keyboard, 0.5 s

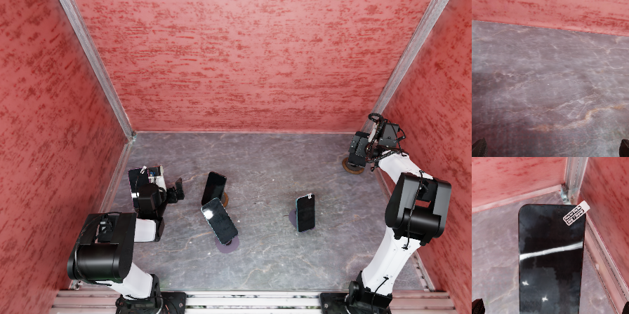R 519 728 644, 26 65 71, 94 0 -35, 95. L -255 776 511, 1 35 94, 99 -10 2, 95. Camera 881, 0 78 63, 100 0 0

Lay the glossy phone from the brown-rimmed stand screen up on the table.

R> d9 f21 w31 k1
